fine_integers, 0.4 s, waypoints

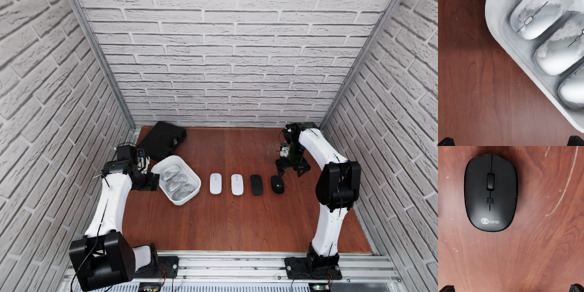R 342 -262 122, -22 -3 -98, 11 -99 1, 85. L 271 351 152, 33 0 -94, 0 -100 0, 87. Camera -118 60 881, 63 -1 -77, 0 -100 1
34172,-26215,12162,30986,1691,-3420,8535,27126,35120,15184,30951,-6,5212,8682

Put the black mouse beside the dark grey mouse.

done
